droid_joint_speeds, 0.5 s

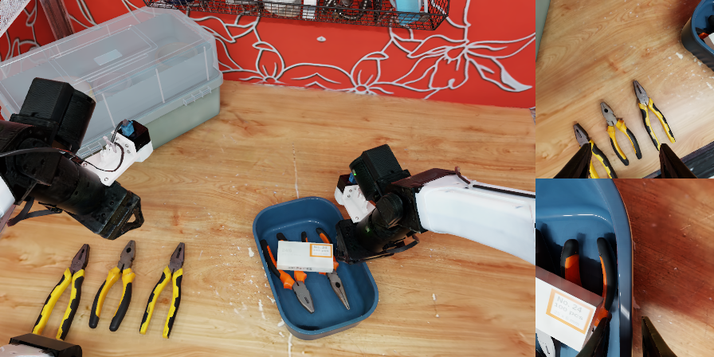R joints 32 100 59 -33 -9 9, 290 -102 39, 15 26 -95, 41 -89 -18, 28. L joints -5 61 59 -64 9 20, 230 257 187, 36 -18 -92, -46 -89 -1, 61. Camera -109 1 724, 62 7 -78, 13 -99 1

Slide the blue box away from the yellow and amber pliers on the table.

[0.00, -0.02, 0.06, -0.08, -0.01, -0.02, 1.00, 0.00, 0.00, 0.00, 0.00, 0.00, 0.00, 0.36]
